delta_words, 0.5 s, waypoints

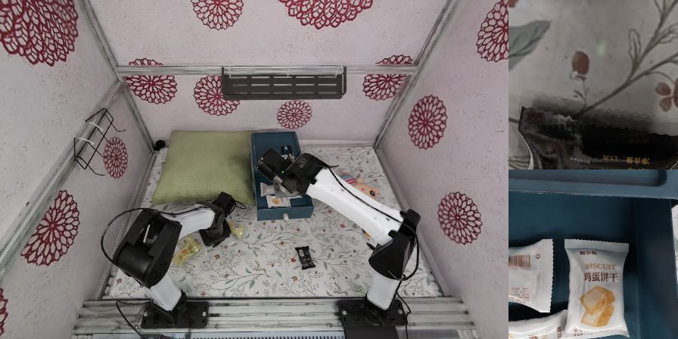R 118 625 452, 17 81 56, 98 -21 2, 47. L -150 871 383, -8 99 14, 88 1 47, 40. Camera 885, 0 77 64, 100 1 0

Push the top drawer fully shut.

R left 21 up 4 near 72 tipaway 11 ccw 2 tipleft 10 close 6 L left 1 up 1 tipaway 0 close 2
